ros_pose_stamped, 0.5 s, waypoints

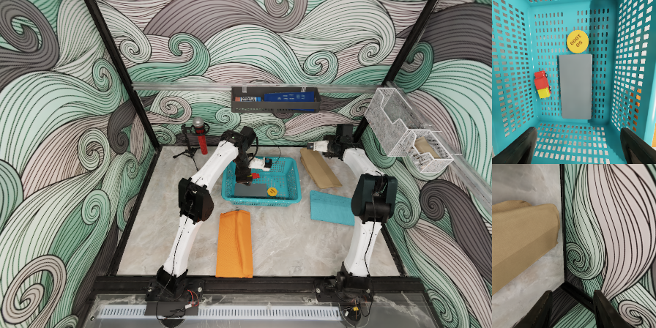R 599 -344 171, 77 0 -63, 63 1 77, 40. L 417 39 159, 9 -25 -96, -99 5 -10, 90. Camera -132 52 881, 65 0 -76, 0 -100 1
right_pose: {position: {x: 0.5988, y: -0.3435, z: 0.1715}, orientation: {x: 0.636, y: 0.642, z: 0.302, w: 0.304}}
right_gripper: {position: 0.0398}
left_pose: {position: {x: 0.4169, y: 0.0385, z: 0.1587}, orientation: {x: 0.679, y: -0.722, z: 0.123, w: 0.056}}
left_gripper: {position: 0.0896}

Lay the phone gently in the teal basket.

right_pose: {position: {x: 0.5987, y: -0.3434, z: 0.1713}, orientation: {x: 0.636, y: 0.642, z: 0.301, w: 0.304}}
right_gripper: {position: 0.0395}
left_pose: {position: {x: 0.4160, y: 0.0380, z: 0.1635}, orientation: {x: 0.681, y: -0.718, z: 0.130, w: 0.057}}
